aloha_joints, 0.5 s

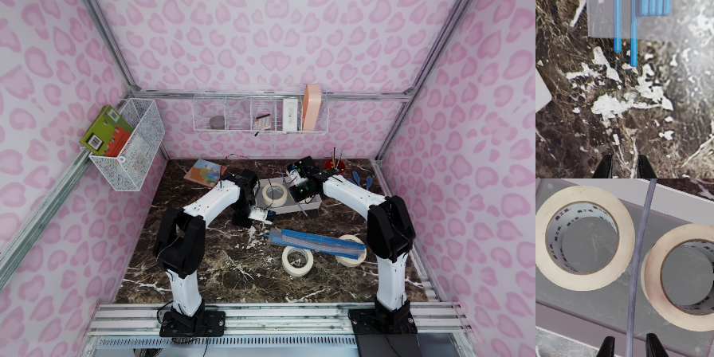R joints 29 118 95 -38 -1 1, 449 -58 104, 41 24 -88, 47 -88 -2, 21. L joints -24 107 84 -65 8 77, 313 137 99, -3 -14 -99, -98 19 1, 18. Camera -104 70 871, 64 -1 -77, -1 -100 0
[-0.417, 1.869, 1.468, -1.134, 0.139, 1.336, 0.19, 0.498, 2.065, 1.659, -0.664, -0.015, 0.010, 0.23]

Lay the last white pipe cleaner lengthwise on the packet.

[-0.417, 1.870, 1.468, -1.134, 0.139, 1.336, 0.20, 0.508, 2.125, 1.750, -0.680, 0.028, 0.063, 0.23]
